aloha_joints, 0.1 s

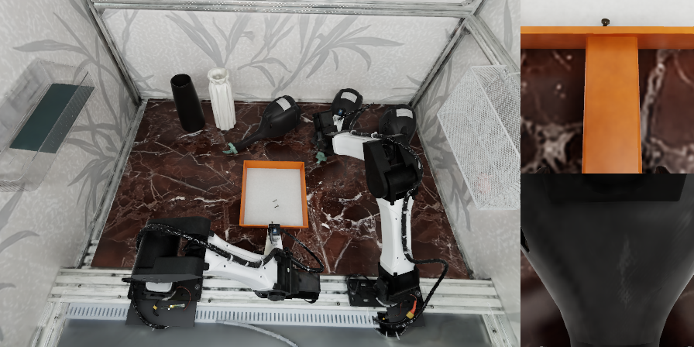R joints 18 131 87 -7 31 33, 545 -215 14, 66 -32 -68, -43 -90 0, 74. L joints -92 106 57 -43 -38 -93, 94 9 22, 61 1 -79, 1 -100 -1, 61. Camera -128 41 832, 53 1 -85, 3 -100 0
[-1.601, 1.845, 0.998, -0.754, -0.662, -1.615, 0.66, 0.315, 2.295, 1.514, -0.128, 0.534, 0.576, 0.80]

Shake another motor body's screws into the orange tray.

[-1.601, 1.844, 0.998, -0.754, -0.662, -1.612, 0.60, 0.314, 2.298, 1.513, -0.140, 0.533, 0.574, 0.76]
